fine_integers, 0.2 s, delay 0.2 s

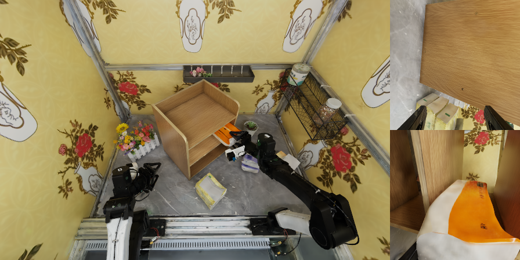R 362 -134 230, 73 62 -28, 22 18 96, 65. L 199 234 205, 73 -49 -47, 40 -25 88, 68. Camera -128 58 902, 63 0 -77, -1 -100 -1
36202,-13366,23015,9221,19719,14825,6521,19950,23439,20515,18628,10092,5929,6791

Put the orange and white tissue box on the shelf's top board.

36281,-13376,23182,9196,19617,14875,2396,19948,23428,20507,18623,10074,5917,6824
